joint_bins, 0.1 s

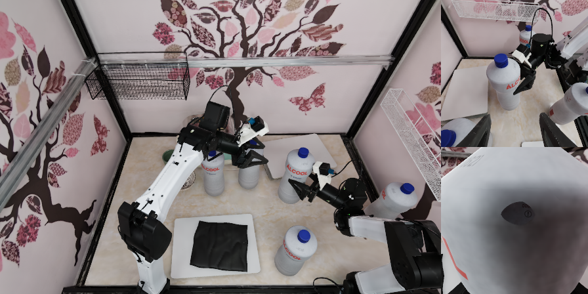R joints 1 84 24 59 -46 0, 355 -175 206, 67 74 -2, 74 -68 -2, 77. L joints -28 104 112 -51 52 35, 329 -28 362, 2 -90 -43, -100 -3 2, 54. Camera -128 87 918, 66 1 -75, -1 -100 -2

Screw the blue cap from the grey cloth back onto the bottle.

128 126 127 128 142 128 99 128 129 129 127 128 128 147
